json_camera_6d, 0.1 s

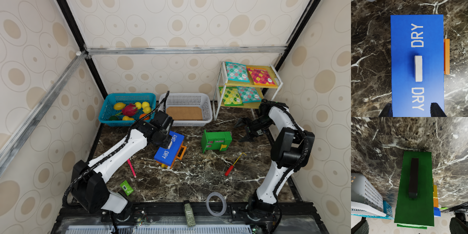R 354 93 877, -60 48 64, 6 82 -56, 88. L -58 124 797, 18 30 94, 91 32 -27, 40. Camera 875, 0 -64 -77
{"right": {"position": [0.354, 0.093, 0.877], "rotation": [0.797, 0.301, 0.524, 0.058, 0.825, -0.563], "gripper": 0.088}, "left": {"position": [-0.058, 0.124, 0.797], "rotation": [0.379, -0.900, 0.214, 0.908, 0.318, -0.272], "gripper": 0.040}}

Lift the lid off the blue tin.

{"right": {"position": [0.354, 0.093, 0.877], "rotation": [0.797, 0.301, 0.524, 0.058, 0.825, -0.563], "gripper": 0.087}, "left": {"position": [-0.050, 0.131, 0.819], "rotation": [0.376, -0.903, 0.208, 0.909, 0.317, -0.270], "gripper": 0.040}}
